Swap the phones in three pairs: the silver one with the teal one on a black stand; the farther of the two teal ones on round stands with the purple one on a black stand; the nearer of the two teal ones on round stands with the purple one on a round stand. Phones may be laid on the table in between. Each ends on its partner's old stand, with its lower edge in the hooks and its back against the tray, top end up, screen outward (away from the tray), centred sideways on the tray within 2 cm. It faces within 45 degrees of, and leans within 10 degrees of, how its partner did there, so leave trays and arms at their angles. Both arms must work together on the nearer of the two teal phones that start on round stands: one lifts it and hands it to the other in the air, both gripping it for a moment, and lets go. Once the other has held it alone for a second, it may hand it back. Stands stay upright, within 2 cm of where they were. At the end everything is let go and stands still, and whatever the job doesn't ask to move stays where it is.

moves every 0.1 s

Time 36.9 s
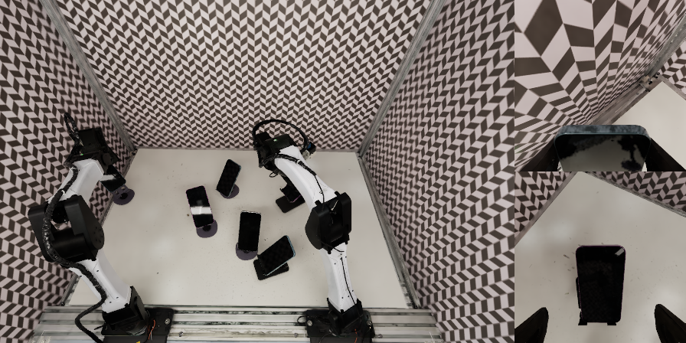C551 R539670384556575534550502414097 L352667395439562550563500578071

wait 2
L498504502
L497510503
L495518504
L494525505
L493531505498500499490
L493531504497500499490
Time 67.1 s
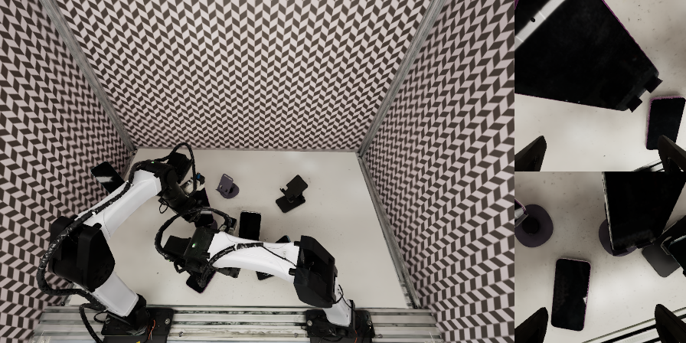C551 R477686315512592539593504463098 L440685353506600508583499445098

R538463507521493497500 L520511474503494500500
R536462508522492498500 L521511475503494500500
R537462508522492498500 L522512474503494499500
R526471508517494499500 L515508486503494499500
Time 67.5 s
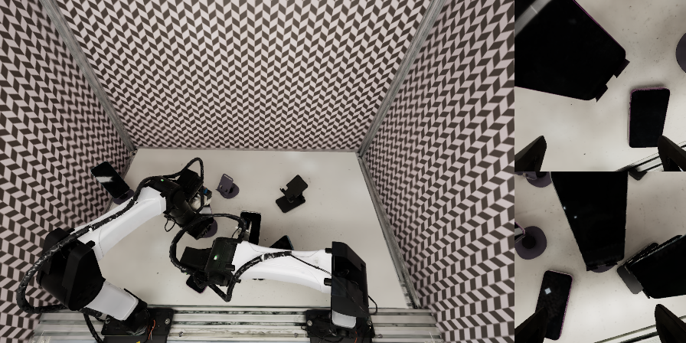C551 R490679314512584553595506470098 L447689341505600507584500445098

R523470508517494499500 L515508486503493499500
R523471508517494498500 L518509484504493499500
R530470506518493497500 L521513476503494500500
R522472506515495499500 L517509483503495499500
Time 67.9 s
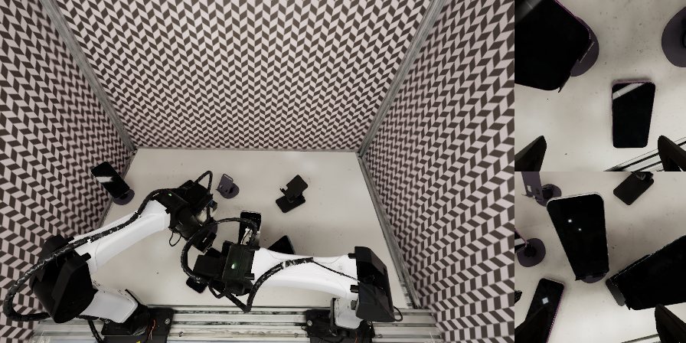C551 R497675314511578562597506476098 L452692334504600508585500447098

R517474507513496499500 L515507488503494499500
R512479506511497498500 L514507490503493499500
R513483505510497497500 L514508488502494499500
R513484504509497497500 L513507489502495499500
